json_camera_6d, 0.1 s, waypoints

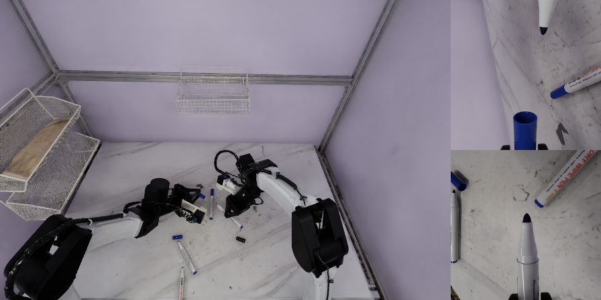R 13 226 789, -51 69 51, 61 -13 78, 12. L -107 164 827, 66 -12 74, -27 88 38, 12. Camera 823, 2 -68 -73
{"right": {"position": [0.013, 0.226, 0.789], "rotation": [-0.605, -0.709, 0.362, 0.614, -0.126, 0.779], "gripper": 0.012}, "left": {"position": [-0.107, 0.164, 0.827], "rotation": [0.706, 0.449, -0.547, -0.267, 0.885, 0.382], "gripper": 0.012}}

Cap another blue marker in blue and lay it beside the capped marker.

{"right": {"position": [0.009, 0.224, 0.779], "rotation": [-0.609, -0.706, 0.361, 0.590, -0.099, 0.801], "gripper": 0.000}, "left": {"position": [-0.092, 0.171, 0.826], "rotation": [0.677, 0.475, -0.561, -0.282, 0.873, 0.399], "gripper": 0.000}}
